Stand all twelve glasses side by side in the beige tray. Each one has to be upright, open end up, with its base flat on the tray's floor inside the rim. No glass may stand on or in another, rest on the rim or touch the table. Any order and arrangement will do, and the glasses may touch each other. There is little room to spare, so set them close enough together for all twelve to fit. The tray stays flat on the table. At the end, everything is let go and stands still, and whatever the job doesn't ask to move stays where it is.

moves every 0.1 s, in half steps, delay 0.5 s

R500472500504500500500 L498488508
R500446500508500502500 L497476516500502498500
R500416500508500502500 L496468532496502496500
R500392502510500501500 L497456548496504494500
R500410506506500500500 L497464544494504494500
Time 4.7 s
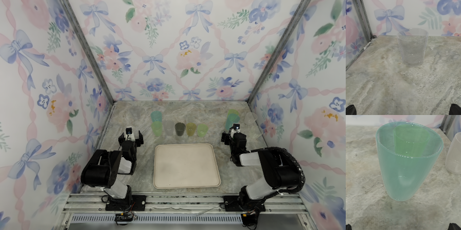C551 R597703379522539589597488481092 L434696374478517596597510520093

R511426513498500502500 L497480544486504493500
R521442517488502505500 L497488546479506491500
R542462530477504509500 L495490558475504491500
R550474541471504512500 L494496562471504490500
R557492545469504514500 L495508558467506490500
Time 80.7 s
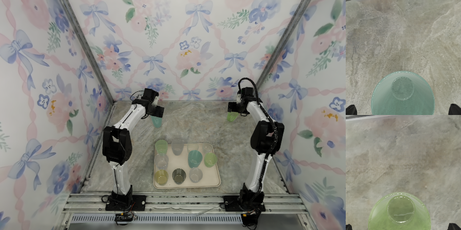C551 R611696421507584553599500486092 L472687408515583554596500473091

R500494504 L502494502
R500494504 L502494502
R500494504 L502494502
R500496502 L500496500
hold
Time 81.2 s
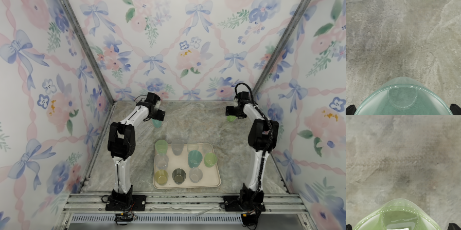C551 R611707422507588547599500486092 L472699409514587548596500473092

hold
R500500496498500500474 L498498496500500500479
R500502496498500500474 L498500496498500500479
R500482494500500500460 L498488496500500500460
R500462494500500500460 L500474496500500500460
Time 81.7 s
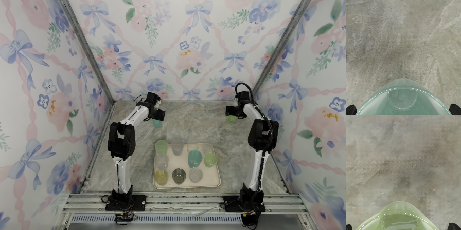C551 R611707423507587549599500486092 L472699410514586549596500473092

R491418484504496500460 L500446494500500500460
R484374475506494500460 L500418494500500500460
R478362467510490499490 L503394490506502500490
R472364466512488499490 L507386482508502498490
R468390464510486499490 L510394467506504498490
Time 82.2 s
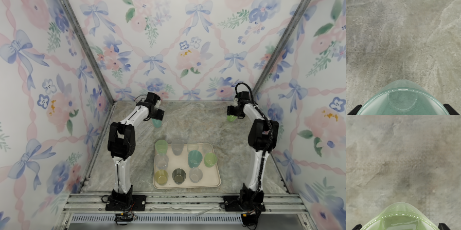C551 R611707423507587549599500486072 L472699410514586549596500473078

R463426446504482502490 L518396457504506498490
R458452430498478502490 L523398449506508498490
R455464418498476502490 L525410440504508498490
R453456421502476502490 L526420436504508498490
R451454423506474502490 L526432434504508498490
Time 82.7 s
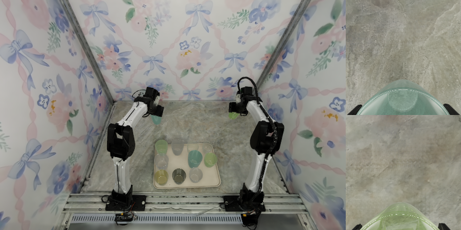C551 R608691418506586551599500487072 L472688409514586549596500473078

R450454429508474502490 L526444432502508498490
R452462429508474502490 L524458428500508500490
R452468431508474502490 L524468426500508500490
R452472431508472502490 L522476427500506500490
R452474433508472502490 L524476426500506500490
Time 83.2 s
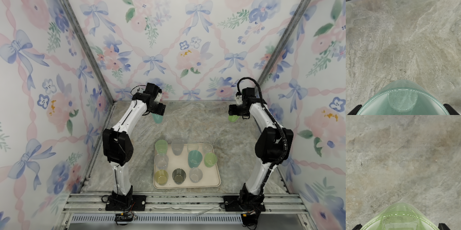C551 R602685404501587550600500497072 L477674401517585550595500468078

R452474433508472502490 L524474430502506500490
R450476431508474504490 L524476432502506500490
R450478429508474504490 L522480431502506500490
R452478427506474504490 L522480433500506500490
R452480427506474504490 L522482433500506498490
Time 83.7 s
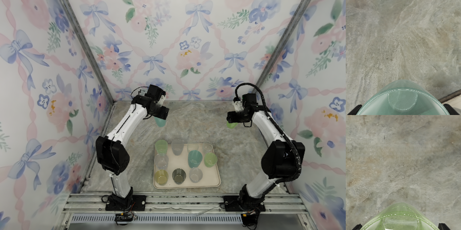C551 R593681388495586550599500510072 L483667388521584550592500461078

R452484425502474502490 L522482433500508498490
R451490419500474502490 L522484431500508498490
R453492417498474502490 L522484431500506500490
R455494414498474504490 L522484431500506500490
R455494414496474504490 L522486431500506500490
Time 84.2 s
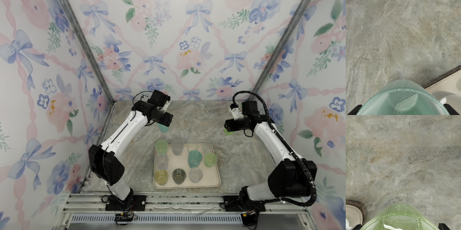C551 R585678374488584552597500523072 L489664375524584549590500456078

R455494414496474502490 L520490433500506500490
R455496414496474502490 L520490433500506500490
R459500412496476500490 L518494435498504500490
R463500414494478500490 L518496435498504500490
R465502416494480498490 L518502435498504500490
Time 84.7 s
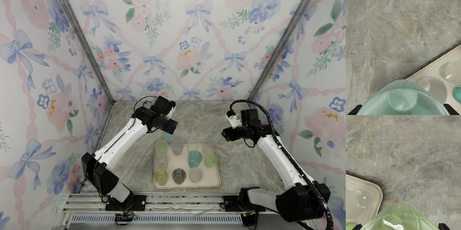C551 R577675359481583552593499536072 L495661362528583548586500449078

R469504418494484496490 L518506435498504500490
R471508418494486496490 L518512437500504500490
R473510417494486498490 L519516441500504500490
R475516421494488498490 L517528449
R475522423494488498490 L520534459502500496490
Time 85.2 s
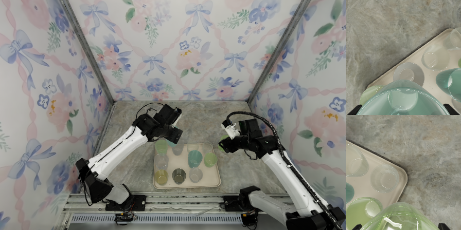C551 R568672343472582550586499551072 L502660349532583546582499443078

R476532427494490498490 L515544475
R476538433494492498490 L515550485504498494490
R481554447494496498490 L512552499506498494490
R486564463496500498490 L514552507508498494490
R491572484 L515552511508498494490
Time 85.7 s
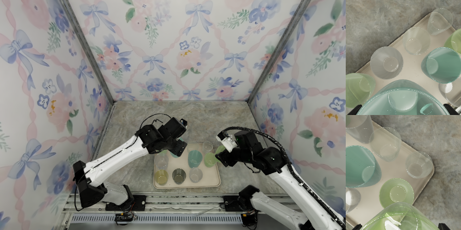C551 R559672327464581546577499563072 L507664335534584541578499438078

R490572501502506502490 L515550511508498492490
R491542513504508506490 L515528511508498492490
R487534517506506508490 L513526511506498492490
R485528517508504508490 L515524511506498492490
R487536515506502506490 L511534509506498496490
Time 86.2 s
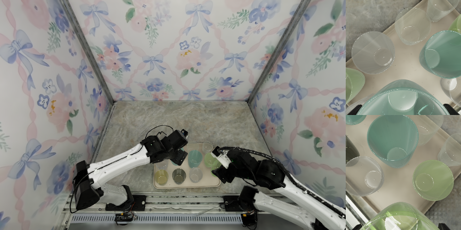C551 R554683313459583538569501572072 L507678331533586540578499437078

R489524513504502504490 L508528508
R489516513504502504490 L508522508502498498490
R489512511 L508520508
R492518508502502502490 L506524506
R494518506 L504528506
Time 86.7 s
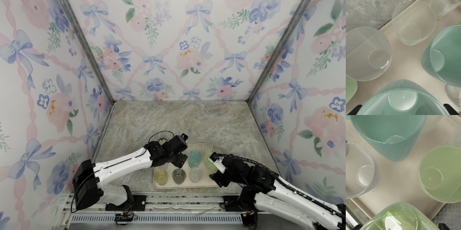C551 R554695312461584538571501570072 L508687332534585541578499437078

R494514506500500500490 L504528504498498502490
R494514506 L504526504
R494516506 L504526504496500502490
R494516504498500498490 L502524504
R494510504 L502520502
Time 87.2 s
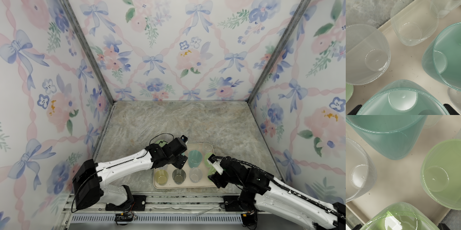C551 R553700313461583539571501570072 L509691332535584542578498438078

R492504506 L502516500
R494500506 L502514500
R494498504 L502512500
R496498502 L502512500
R496500502 L500512500
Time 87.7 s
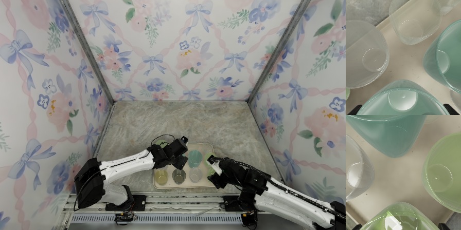C551 R553703313462584538571501570072 L509694332535584541578498438078

R496500502 L500508500
R496498502
hold
hold
hold
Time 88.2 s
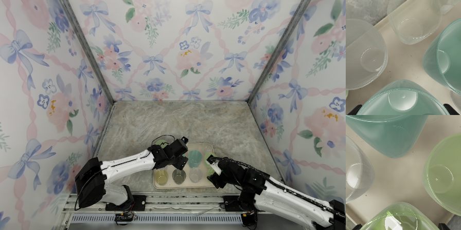C551 R553704313462584538571501570072 L510695332535585541578498437078

R504508500498500496490 L498510500498500504490
R508520498494500492490 L496520500496500508490
R508520498494500492515 L496520500498500506514
R506514496496498494515 L498512500498500504514
R502494496498496496513 L496486500500500502513
R502480494 L494470498500500502500
R506444492498498498500 L492428496502500500500
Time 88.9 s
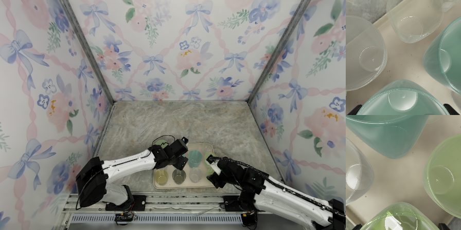C551 R553704313463585538572501570072 L510697332534585540578498438078

R507412490 L492386494504500496500
R519396479500498500500 L483370481506500494500
R536400464500496500500 L468376464
R544442457496498494500 L460426460498500506500
R542472459493498490500 L462464466495498512500
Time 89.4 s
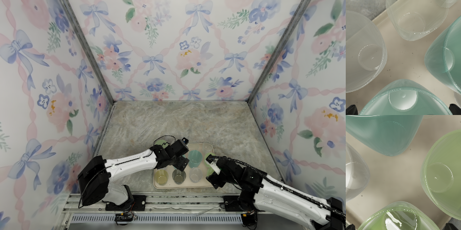C551 R553704314465586537572500569086 L510697332532586539578499438090

R536496468489500485500 L466490474495496514500
R535502476489502485500 L473492480495496512500
R529496482493504488500 L479486483496498508500
R521494487495502490500 L485480491
R517496489498502492500 L488482493
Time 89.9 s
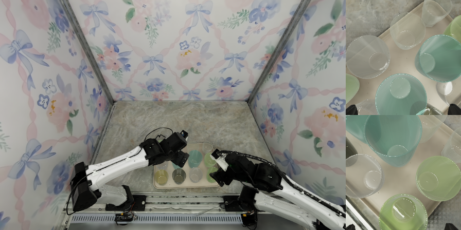C551 R554685312458582539571502571086 L509677330537583541578497437090

R514494493498502494500 L492482494
R512496495 L492482494
R510496495 L494482496
R510496495 L494482496
R508496498 L496484496
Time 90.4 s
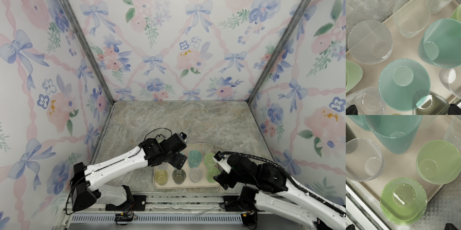C551 R558685308463586536571502570086 L505678327532587538578499437090

R506498498 L496490496
R504500500 L494492498
L496494500
L498496502
hold
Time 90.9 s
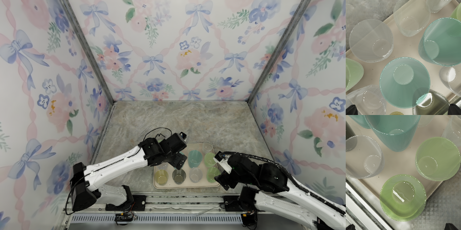C551 R558684308464586535571501570086 L505677327532587538578499437090

hold
hold
hold
hold
hold
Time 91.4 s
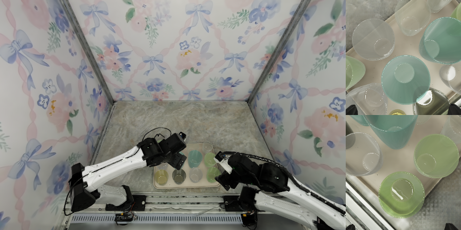C551 R559684307465587535572501570086 L504676327531587539578500438090

hold
hold
hold
hold
hold
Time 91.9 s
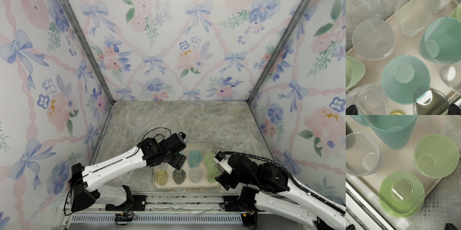C551 R559684307465587535572501570086 L504676327531587539578500438090

hold
hold
hold
hold
hold
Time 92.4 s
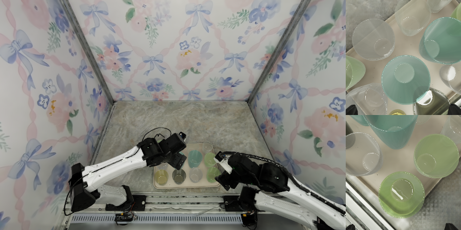C551 R559684307465587535572501570086 L504676327531587539578500438090

done
